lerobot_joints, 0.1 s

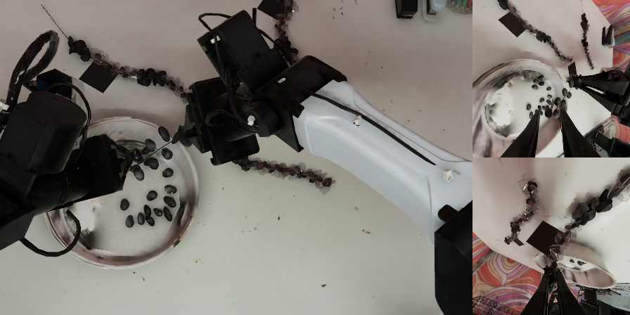R joints 37 105 77 -36 -17 109, 317 -9 94, 16 46 -87, -91 -28 -32, 10. L joints -37 74 46 -22 5 -48, 270 89 120, 46 -44 -77, 4 -85 52, 27. Camera 1 2 853, 34 -8 -94, -4 -100 7
{"right_j1.pos": 37.4, "right_j2.pos": 105.1, "right_j3.pos": 76.6, "right_j4.pos": -36.3, "right_j5.pos": -16.5, "right_j6.pos": 108.9, "right_grip.pos": 11, "left_j1.pos": -36.9, "left_j2.pos": 73.6, "left_j3.pos": 45.8, "left_j4.pos": -22.5, "left_j5.pos": 4.9, "left_j6.pos": -47.7, "left_grip.pos": 30}

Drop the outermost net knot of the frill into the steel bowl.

{"right_j1.pos": 37.4, "right_j2.pos": 105.1, "right_j3.pos": 76.6, "right_j4.pos": -36.3, "right_j5.pos": -16.5, "right_j6.pos": 108.9, "right_grip.pos": 0, "left_j1.pos": -36.7, "left_j2.pos": 74.6, "left_j3.pos": 44.3, "left_j4.pos": -20.0, "left_j5.pos": 6.0, "left_j6.pos": -48.9, "left_grip.pos": 31}
